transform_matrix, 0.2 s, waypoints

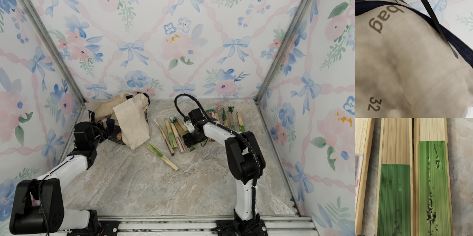R 415 -127 36, 29 17 -94, 48 -88 -1, 80. L 426 330 178, 94 10 -33, 25 47 85, 7. Camera -120 -40 889, 63 0 -78, -1 -100 0
right matrix: 0.826 0.481 0.294 0.415 0.449 -0.877 0.172 -0.127 0.341 -0.010 -0.940 0.036; gripper: 0.080
left matrix: -0.240 0.246 0.939 0.426 0.876 0.472 0.101 0.330 -0.419 0.846 -0.329 0.178; gripper: 0.007

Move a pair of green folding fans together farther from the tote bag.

right matrix: 0.834 0.471 0.287 0.416 0.444 -0.882 0.157 -0.126 0.327 -0.003 -0.945 0.015
left matrix: -0.240 0.250 0.938 0.426 0.876 0.472 0.098 0.330 -0.419 0.845 -0.332 0.179; gripper: 0.000
